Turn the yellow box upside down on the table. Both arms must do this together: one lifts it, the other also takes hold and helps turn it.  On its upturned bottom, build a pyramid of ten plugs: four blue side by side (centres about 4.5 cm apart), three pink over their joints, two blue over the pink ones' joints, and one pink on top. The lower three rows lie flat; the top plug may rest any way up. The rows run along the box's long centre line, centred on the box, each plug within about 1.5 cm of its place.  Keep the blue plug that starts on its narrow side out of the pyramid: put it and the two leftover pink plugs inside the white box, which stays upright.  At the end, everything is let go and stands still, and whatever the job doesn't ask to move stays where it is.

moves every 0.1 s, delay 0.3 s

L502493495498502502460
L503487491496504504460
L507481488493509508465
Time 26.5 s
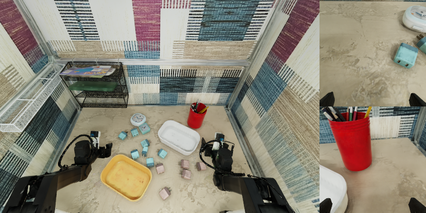C547 R576685359506525597600504492092 L422697361514554583599493488093

L510475489492513511484
L513478492490518513492
L516485490488520513500
L519492487486523513500
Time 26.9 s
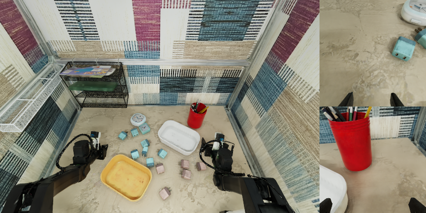C547 R576685359506525597600504492092 L422695358514559580599496486042

L521493485486524512500
L522491484487526511500
L524491484488526510500
L525493483488527508500
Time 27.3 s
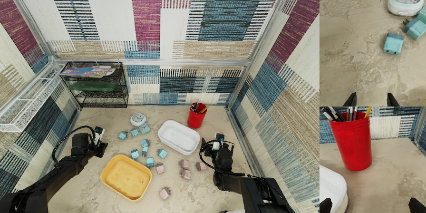C547 R576685359506525597600504492092 L425690356519568571595506469038

L525496483488527508500
L525498483488528507500
L525498482488528506500
L525497482489528505500
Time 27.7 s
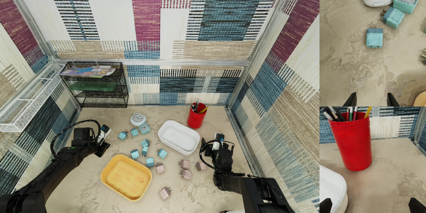C547 R576685359506525597600504492092 L430686354526577558584511447038

L525497482489528504500
L525497482489529503500
L525498482489529502500
L525499481490529501500
